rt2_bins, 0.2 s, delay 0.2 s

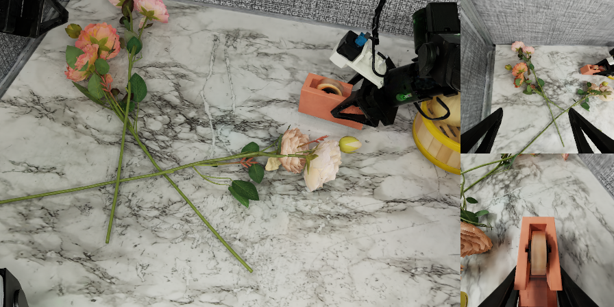R 518 -35 43, 10 74 -66, 99 -14 -1, 46. L 374 401 256, 68 -22 -70, -16 -98 15, 93. Camera -116 -6 711, 58 15 -80, 26 -97 0

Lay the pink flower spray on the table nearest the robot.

0 128 128 129 127 127 129 58 128 128 128 128 128 128 0
